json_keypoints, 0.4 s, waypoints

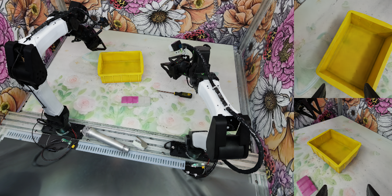R 301 -129 230, 54 77 -35, 82 -57 -1, 51. L 383 203 206, 42 -42 -80, -75 -66 -5, 51. Camera -314 -138 852, 55 8 -83, 18 -98 2
{"right": {"points": [236.3, -220.9, 272.7, 271.6, -108.6, 230.4, 329.5, -149.2, 229.9]}, "left": {"points": [332.8, 253.8, 302.2, 356.5, 179.8, 204.1, 410.2, 226.5, 207.6]}}

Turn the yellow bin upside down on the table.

{"right": {"points": [237.0, -210.2, 283.9, 260.5, -94.8, 242.0, 321.6, -128.6, 241.3]}, "left": {"points": [335.8, 245.8, 310.5, 346.4, 170.6, 211.3, 402.8, 211.7, 210.7]}}
